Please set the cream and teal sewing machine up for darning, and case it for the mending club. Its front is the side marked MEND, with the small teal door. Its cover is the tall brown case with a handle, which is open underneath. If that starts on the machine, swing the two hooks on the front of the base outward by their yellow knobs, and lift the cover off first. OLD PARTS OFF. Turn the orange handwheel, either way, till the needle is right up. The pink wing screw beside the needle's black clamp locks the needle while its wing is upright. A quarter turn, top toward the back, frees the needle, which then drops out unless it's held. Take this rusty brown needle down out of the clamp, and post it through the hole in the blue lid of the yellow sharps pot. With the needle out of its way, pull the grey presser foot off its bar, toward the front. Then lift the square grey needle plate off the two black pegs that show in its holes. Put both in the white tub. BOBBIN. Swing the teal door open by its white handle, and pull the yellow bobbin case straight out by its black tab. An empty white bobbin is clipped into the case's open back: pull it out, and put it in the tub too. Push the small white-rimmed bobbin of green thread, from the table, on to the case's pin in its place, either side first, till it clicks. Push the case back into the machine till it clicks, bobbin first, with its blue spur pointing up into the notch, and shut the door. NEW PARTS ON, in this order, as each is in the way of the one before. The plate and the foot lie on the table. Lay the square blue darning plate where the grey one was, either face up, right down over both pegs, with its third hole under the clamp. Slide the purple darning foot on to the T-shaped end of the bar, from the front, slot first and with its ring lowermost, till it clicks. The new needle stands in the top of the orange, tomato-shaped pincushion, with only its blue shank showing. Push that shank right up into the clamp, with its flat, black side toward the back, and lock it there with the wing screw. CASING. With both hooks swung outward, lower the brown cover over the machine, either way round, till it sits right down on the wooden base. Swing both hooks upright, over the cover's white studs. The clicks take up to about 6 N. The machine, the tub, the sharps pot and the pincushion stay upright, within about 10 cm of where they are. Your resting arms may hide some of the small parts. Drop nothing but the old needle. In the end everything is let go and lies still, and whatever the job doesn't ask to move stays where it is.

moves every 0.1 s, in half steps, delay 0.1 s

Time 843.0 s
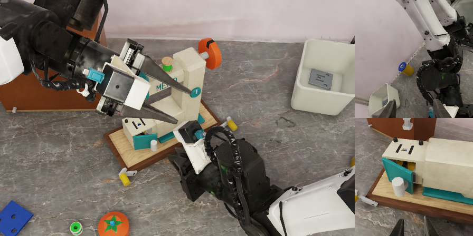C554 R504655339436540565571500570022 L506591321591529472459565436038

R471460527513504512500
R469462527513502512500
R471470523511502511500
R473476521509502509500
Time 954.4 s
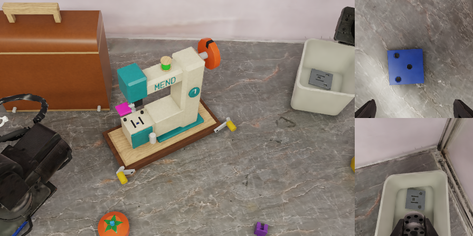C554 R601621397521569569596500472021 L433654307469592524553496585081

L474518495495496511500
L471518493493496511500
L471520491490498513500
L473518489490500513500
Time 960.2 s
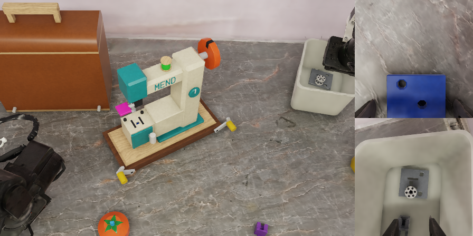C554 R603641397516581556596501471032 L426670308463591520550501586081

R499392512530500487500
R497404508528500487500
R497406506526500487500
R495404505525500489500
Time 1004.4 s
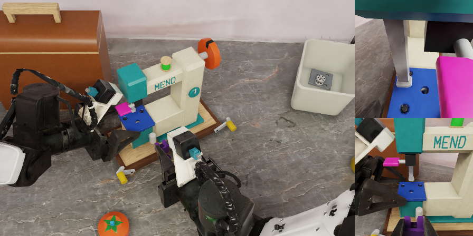C554 R500636333451510587587500549020 L481647354577537552556500417071

R491506511498496498490 L477464473503508494500
R479510522496494496490 L475452469509508491500
R472512535496494496490 L479450469518512486500
R469520543495496493490 L484454468520514482500
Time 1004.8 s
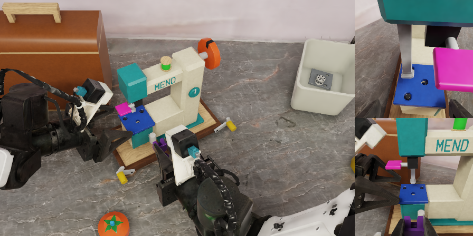C554 R497633334450508586586501550020 L476643351578535552556499417071

R475534545491498489490 L487458470522514480500
R477540544489496487490 L487456472524514481500
R484536530491496489490 L496456479520512484500
R485536528491498489490 L496460483518510486500
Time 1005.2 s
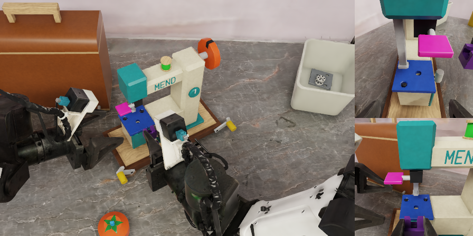C554 R493633341449510586586501551020 L473641347582525551553502415071

R485538526491498489490 L498466486514508487500
R484536530493498489490 L494476483510506487500
R491534525493498491490 L497480488507506491500
R495532524493500491490 L497486490503506492500
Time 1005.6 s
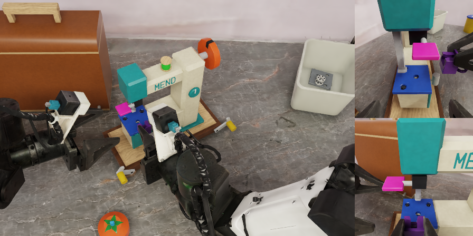C554 R491634343449511585586500552020 L472639346584519551552504414071

R493528521495500491490 L497492492501504492500
R493526525495500493490 L495498489497502494500
R493526525495500493490 L495504489495502493500
R495528526495500493490 L495504489495502493500
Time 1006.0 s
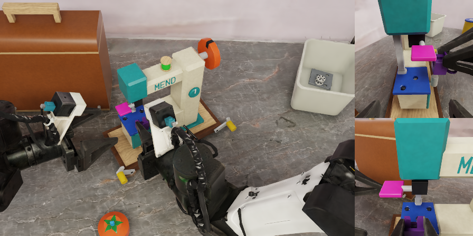C554 R490634345449511585586500552020 L472639345584518551551503414071

R496528520495500491490 L497502492496502496500
R498530514495500491490 L499502494496504496500
R501530510495500491490 L501498494
R501530510495500491490 L500498496
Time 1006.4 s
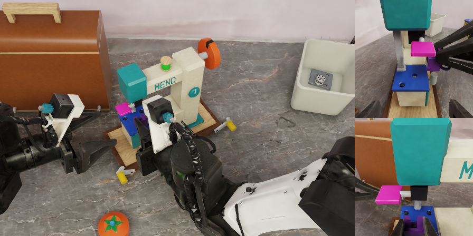C554 R489634347449511585586500552020 L471640345584517551552502414071

R501530510495500491490 L500498496
R501530510495500493490 L500498496
R501526508495500493490 L500498496
R501516506
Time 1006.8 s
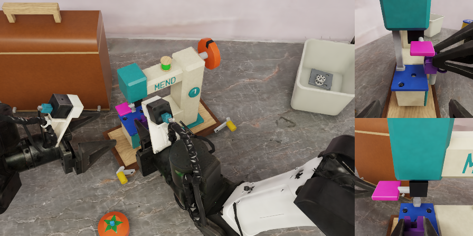C554 R489638348449515585586499551020 L471639345585516550551501414071

R500504504
hold
hold
hold
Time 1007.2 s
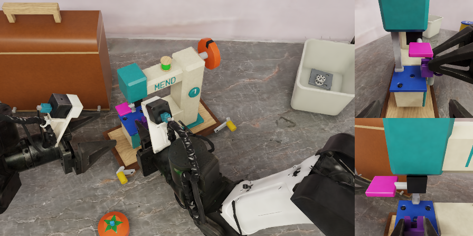C554 R489638348449515585586499552020 L471639344585516549550500413071

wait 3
R497498506506500503490
R494496513509500507490
R492500517509500507490
R492494517509500507490
R493494511507498505490
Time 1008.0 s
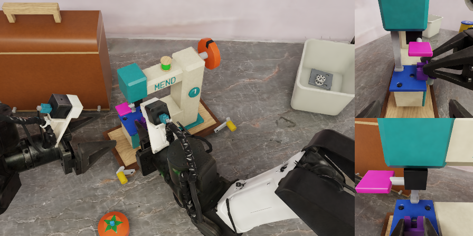C554 R488640350449513585586499551020 L471639344585516549550500413071

R495496511
R493498511
R492498513
R492498513
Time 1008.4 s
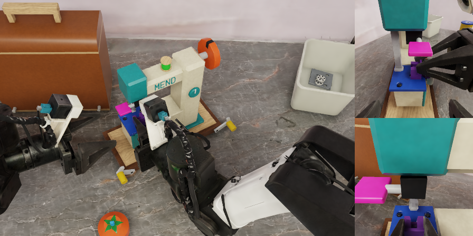C554 R487640352449511585586498552020 L471639344585516549550500413071

R495500507
R498500504
hold
hold
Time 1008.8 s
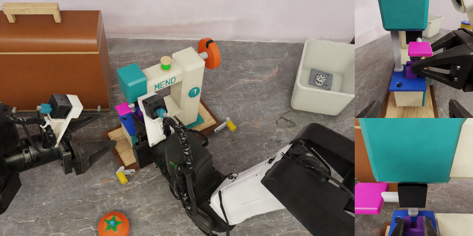C554 R486640354448511585585499552020 L471639344585516549550500413071

R496500502
R495502505
R493502507
R493502509
R495502509
R495502509
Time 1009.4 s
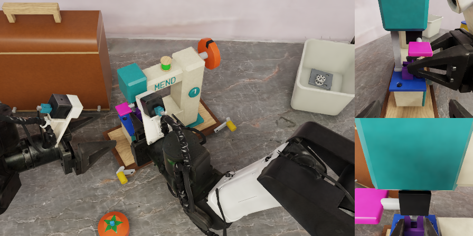C554 R485640355448510585585499552020 L471639344585516549550500413071

R497502506
R500502504
R500504500
hold
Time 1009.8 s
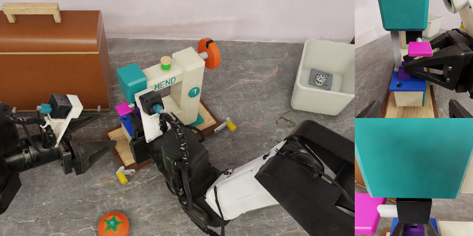C554 R485640356448510585585499552020 L471639344585516549550500413071

R498504504
R495504509
R492502513
R492500513
R495500511
R497502506
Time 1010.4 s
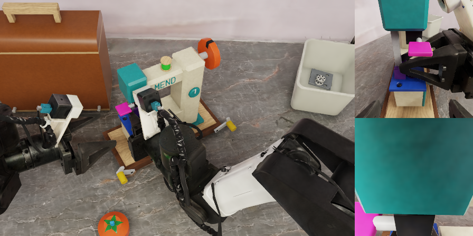C554 R484640357448510585585499552020 L471639344585516549550500413071

R498502504
R498502504
R500502504
R498502504
R500502504
R498502504
R498502504
R498502504
R500502504
R498502504
R498502504
R500500502
R500500500500500500490
R500500500500500500516
R500500500500500500516
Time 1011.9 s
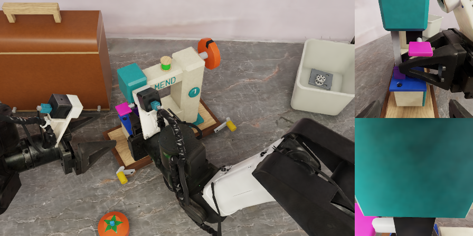C554 R484640357448510585585499552029 L471639344585516550550500414071

R500500500500500500512
hold
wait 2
R507496489 L500510486491496505491
R515490478502502502500 L498522470480494512491
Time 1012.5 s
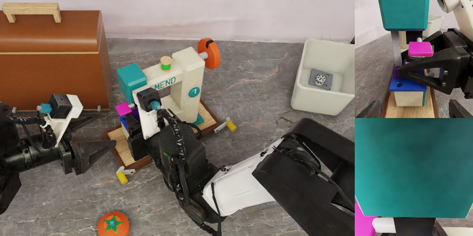C554 R484640357448510585585499552035 L471640344584518550551499414065

R524488467 L500522450478492516482
R529482459 L503514438480494520482
R535460442505504507491 L506514432481496522482
R537454426507504509491 L504518432481496522482
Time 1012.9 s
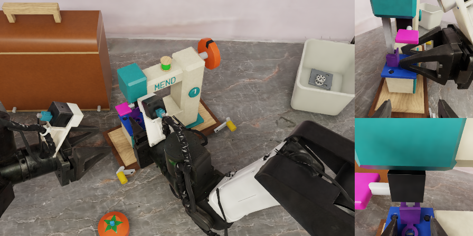C554 R489643352449514585585497552029 L471640335581528552555497416039

R537452412507504509494 L502522434479496522483
R539452412509504509500 L502526434479496524490
R531458439507506509500 L500526452482496518500
R526464449507504509500 L498526449482496520500
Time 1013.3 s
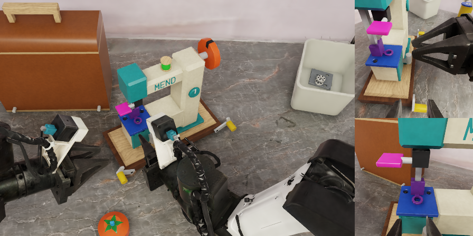C554 R493640340448513584585497553026 L472640327577537551556497417026

R522468450505502509500 L496526445482496520500
R519476458503502506500 L498520435483496522500
R513472473505502509500 L500514430485496522500
R511472489505504509500 L498516433483494524500
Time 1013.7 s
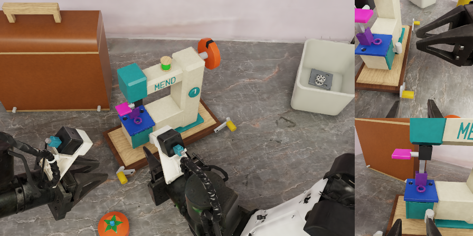C554 R494639335447513584584497554026 L472639318573545551557500418026

R511478491503504508500 L496520435481494524500
R511480491503504506500 L493520443484492520500
R511480491503504506500 L494510451486490516500
R507480491503502506500 L499506460491492511500
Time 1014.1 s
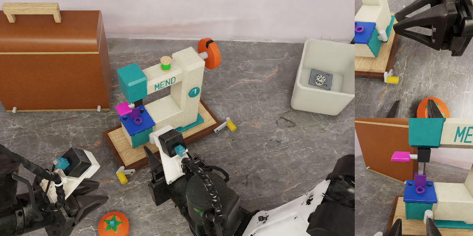C554 R495638335448512585585497553026 L473640309569553549557501418026

R503484494503500506500 L504506464493494507500
R500492496 L507518479496496504500
L508526487498496500500
L505528495498498498500
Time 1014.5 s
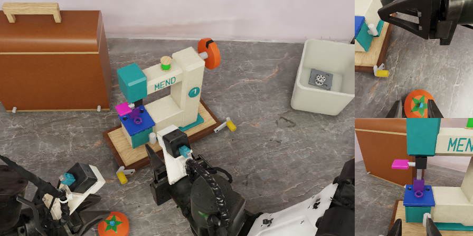C554 R495636334448509585585498552026 L474643304567557547557501418026

L504518498
L508502503503498494500
L508500503503500494500
L508502501
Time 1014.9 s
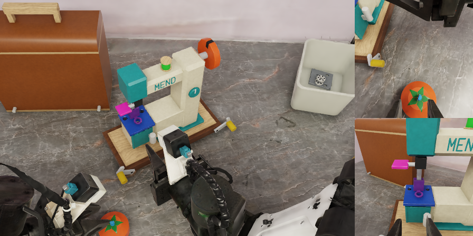C554 R495636334448509585585498552026 L473647304566558547558500419026

L506506499500500496500
L506508497
L506502501
L508496501
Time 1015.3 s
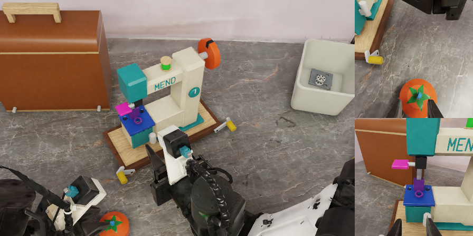C554 R495636334448509585585498552026 L473650303566559547558500419026

L508490503
L508490503
L508490503
L508490503
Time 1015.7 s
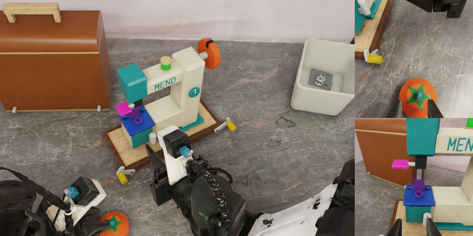C554 R495636334448509585585498552026 L473650303566559547558500419026

L506492501
L504494500
hold
hold
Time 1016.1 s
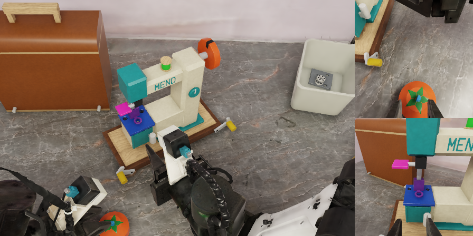C554 R495636334448509585585498552026 L474649303567557547558500419026

hold
hold
L511498495498514498500
L520496488499526492500
L521498488501536492500
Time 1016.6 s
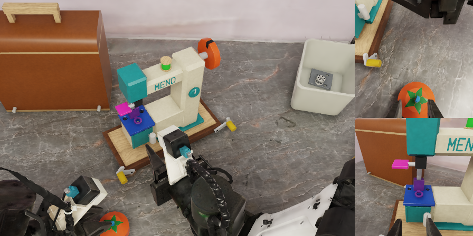C554 R495636334448509585585498552026 L475649303570557544554497416026

L521498492503540492500
L519498494505542495500
L521496494507544495500
L522484501513542493500
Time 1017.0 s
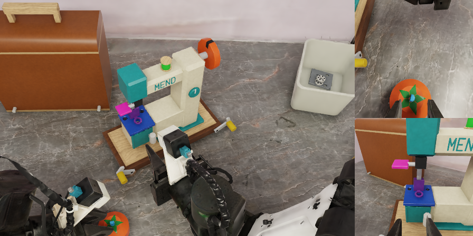C554 R495636334448509585585498552026 L475654302574559531543493410026

L521480507515540492500
L517486510517534494500
L513492514515526496500
L511490509512520497500
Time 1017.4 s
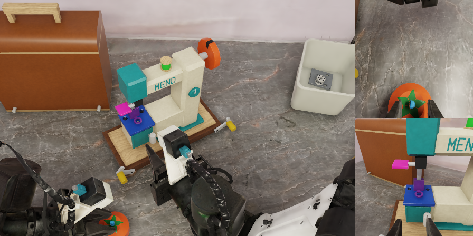C554 R495636334448509585585498552026 L477655303579557523531496405026

L511492509513514495500
L511492507511510495500
L509494505507508495500
L506502499502508496500
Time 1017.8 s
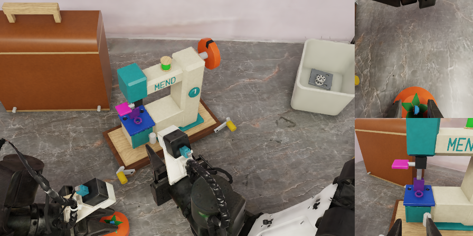C554 R495636334448509585585498552026 L478655305580556523528500404026

L505508495498508498500
L503514490496508500500
L501514488496506500500
L501510488496506500500
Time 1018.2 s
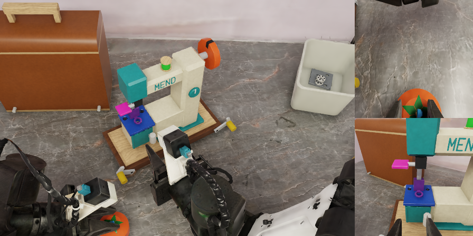C554 R495636334448509585585498552026 L478656305580556523527500404026

L502508486498506500500
L501506488496506500500
L499506488496506500500
L499506488496506500500
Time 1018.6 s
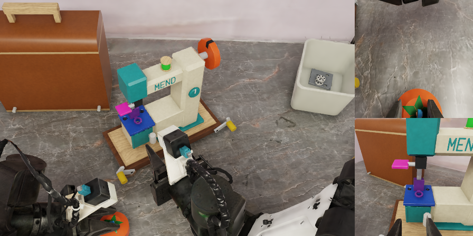C554 R495636334448509585585498552026 L478656305580556522527500404026

L500506486496506500500
L499506488496506500500
L499508490
L499508492
L497506494
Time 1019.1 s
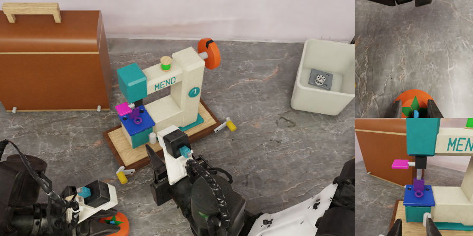C554 R495636334448509585585498552026 L478657304581555520524499403026

L496502498
L498502498
hold
hold
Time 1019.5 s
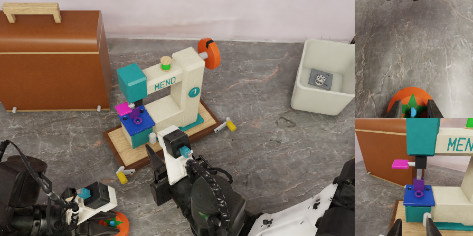C554 R495636334448509585585498552026 L478657304581556519524498403026

hold
L500498500500498500491
L500498500500498500491
L500500500500498500485
L500498502500498500487
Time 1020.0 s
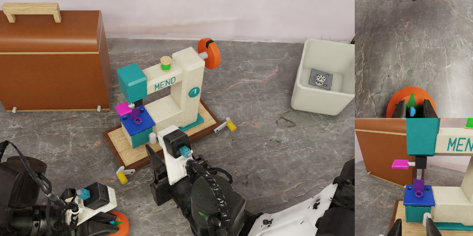C554 R495636334448509585585498552026 L478657304581556519524499403009

L500500502500498500490
L500500504500498500495
L500500502500498500495
hold
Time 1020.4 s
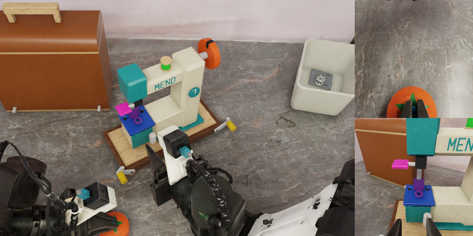C554 R495636334448509585585498552026 L478657304581556520525498403005

hold
L498494498498500502496
L497488494494500503496
L497476494496500504496
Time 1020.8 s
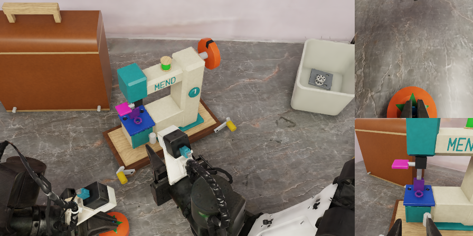C554 R495636334448509585585498552026 L478657303580556520525498403005

L498468498
L502462502
L502460504
L502460504
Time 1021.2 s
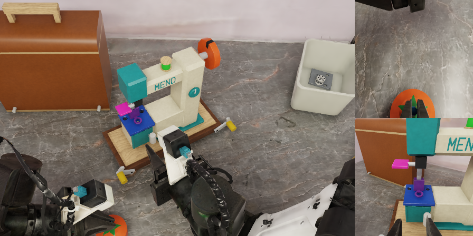C554 R495636334448509585585498552026 L477652303580557519525497403005

L502460504
L502460504
L500460502
L500452502
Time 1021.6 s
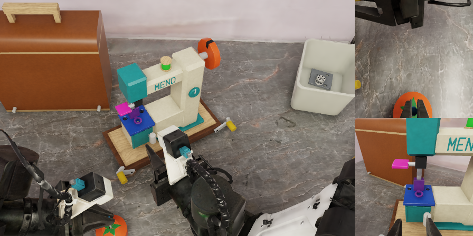C554 R495636334448509585585498552026 L477647303580557519526496403005

L502442502
L505436509502500500496
L505436513504500498496
L503458508
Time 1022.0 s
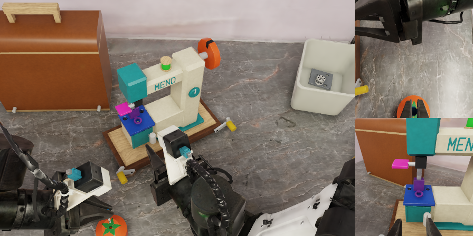C554 R495636334448509585585498552026 L478639304580556520525498403005

L501474506
L502484502
L502484504
L503482506
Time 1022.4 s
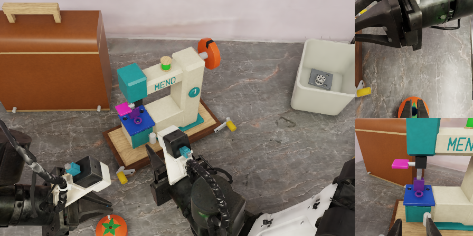C554 R495636334448509585585498552026 L478638303580557519526497403005

L503482508
L503484508
L502490504
hold
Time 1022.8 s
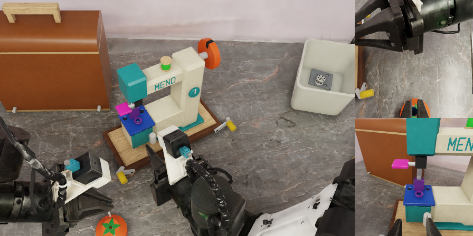C554 R495636334448509585585498552026 L478636304580556520526498403005

hold
hold
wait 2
R503502488498504498508
R505504474496508498508
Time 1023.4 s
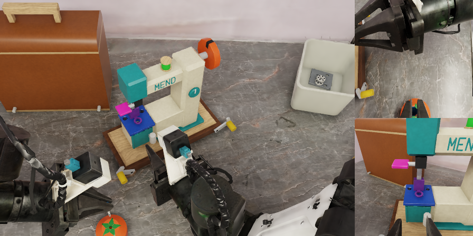C554 R495636334448509585585498552029 L478636304580556520526498403005

R502502462496508498505 L509490527506494501496
R505492458496510500500 L518482554508484501496
R504476464499508506500 L529476576506478499496
R502468468499506510500 L536474587502472498496
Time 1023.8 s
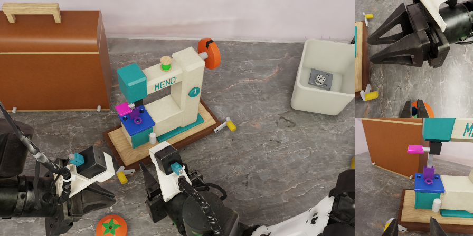C554 R493639326448514584584496553033 L480634309579557524529499404005

R504474482499506510500 L536474587500470496496
R509480495499508508500 L535474581500472496496
R512484503499508506500 L525480563501476494496
R512482503501508506500 L522482555500478496496
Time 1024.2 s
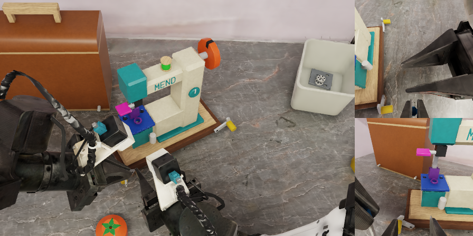C554 R492638323448513584585497553033 L486632319575558531540498408005

R510482503501506506500 L519484546500482496496
R510480503501504506500 L519486543500484496496
R508482503501504506500 L516486538501486494496
R506488503 L511490529500490496496
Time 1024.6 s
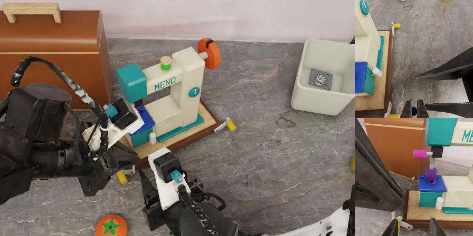C554 R493635323449512585586499551033 L488630324573559536546497411005

R504498502 L513490528500492496496
L515490526500492496496
L515492524500494496496
L516492522499494494496
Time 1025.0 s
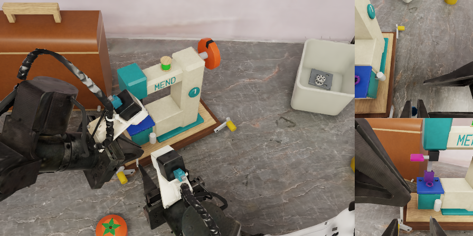C554 R494635323450511586586499551033 L489630326572559537548495412005

L512492520501494494496
L510492517502496496496
L509494513504496496496
L507494513504498496496
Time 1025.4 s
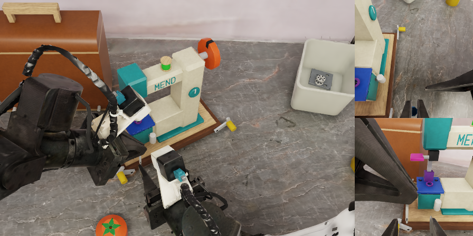C554 R494635323450511586586499551033 L490629327572559537549494413005

L505496513
L505496513
L505496511
L503496506
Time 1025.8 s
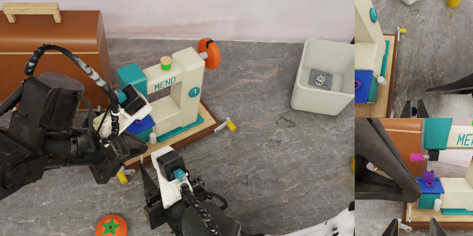C554 R494635323450511586586499551033 L491629328572558538549495413005

L502496504
hold
hold
hold
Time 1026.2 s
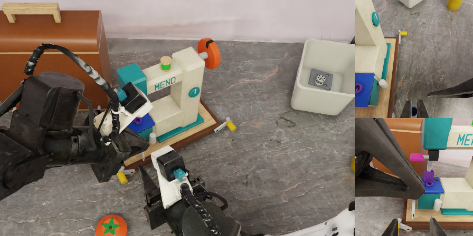C554 R494635323450511586586499551033 L491628329573557538550495413005

hold
R493500505500498502491
R486502513500496502491
R487502511500496502486
R484500514500498504490
